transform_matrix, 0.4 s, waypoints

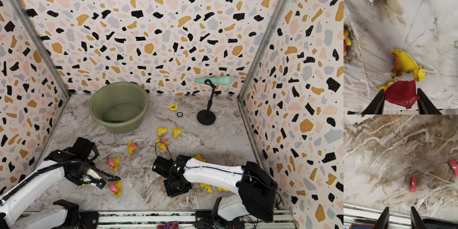R 99 -125 53, -1 -1 -100, 28 -96 1, 29. L 172 281 71, 21 12 -97, -86 49 -13, 44. Camera -161 -72 876, 65 -4 -76, -2 -100 3
right matrix: 0.960 0.280 -0.006 0.099 0.280 -0.960 -0.009 -0.125 -0.008 0.007 -1.000 0.053; gripper: 0.029
left matrix: -0.456 -0.864 0.213 0.172 -0.865 0.487 0.123 0.281 -0.210 -0.128 -0.969 0.071; gripper: 0.044

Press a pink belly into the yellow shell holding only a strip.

right matrix: 0.951 0.310 0.004 0.112 0.310 -0.951 0.011 -0.127 0.008 -0.009 -1.000 0.041
left matrix: -0.395 -0.898 0.196 0.174 -0.891 0.426 0.155 0.286 -0.223 -0.113 -0.968 0.063; gripper: 0.000
